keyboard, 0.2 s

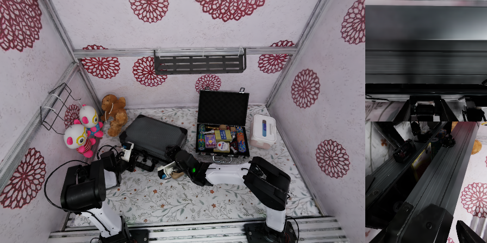R -54 759 433, -53 46 71, -37 -88 29, 76. L -258 828 463, 33 48 81, 93 0 -38, 35. Camera 868, 0 76 65, 100 0 0

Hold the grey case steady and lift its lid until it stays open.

R> a2 r17 w6 k4 e2 j5 L> d4 f1 w2 e1 x16
